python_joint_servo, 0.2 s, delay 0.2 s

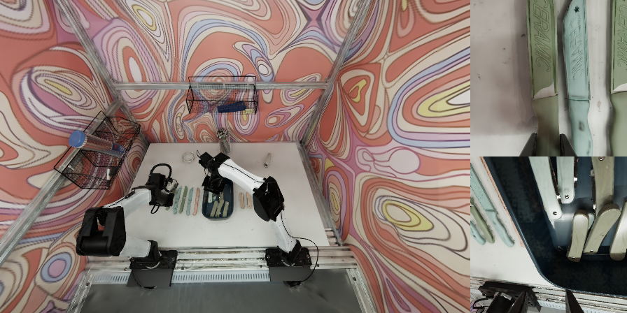R joints 47 123 113 -73 -18 61, 263 56 137, -15 30 -94, -24 -93 -26, 30. L joints 0 84 40 -31 2 4, 273 295 32, 26 -3 -97, -9 -100 0, 18. Camera -120 -68 896, 64 0 -77, -1 -100 -1
right.servo_j([0.825, 2.149, 1.968, -1.274, -0.320, 1.056])
right.gripper.move(0.030)
left.servo_j([-0.005, 1.460, 0.702, -0.549, 0.027, 0.073])
left.gripper.move(0.018)

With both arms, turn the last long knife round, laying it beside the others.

right.servo_j([0.875, 2.171, 1.962, -1.239, -0.153, 0.995])
right.gripper.move(0.031)
left.servo_j([-0.007, 1.502, 0.665, -0.508, 0.021, 0.047])
left.gripper.move(0.000)
